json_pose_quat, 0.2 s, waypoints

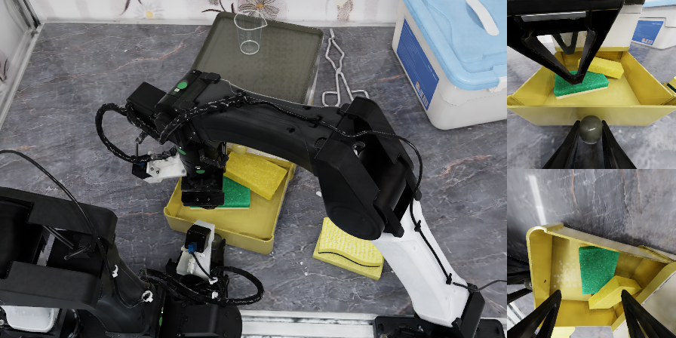R 241 73 85, 11 -3 -99, 99 3 10, 80. L 148 65 32, 92 -23 -32, -24 -97 -1, 29. Camera -146 -26 773, 52 3 -85, 4 -100 -1
{"right": {"position": [0.241, 0.073, 0.085], "rotation": [0.050, 0.695, 0.717, 0.024], "gripper": 0.080}, "left": {"position": [0.148, 0.065, 0.032], "rotation": [0.067, 0.806, -0.104, 0.580], "gripper": 0.029}}

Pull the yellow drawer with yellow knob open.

{"right": {"position": [0.252, 0.079, 0.070], "rotation": [0.053, 0.695, 0.716, 0.031]}, "left": {"position": [0.148, 0.064, 0.032], "rotation": [0.068, 0.802, -0.102, 0.584], "gripper": 0.025}}
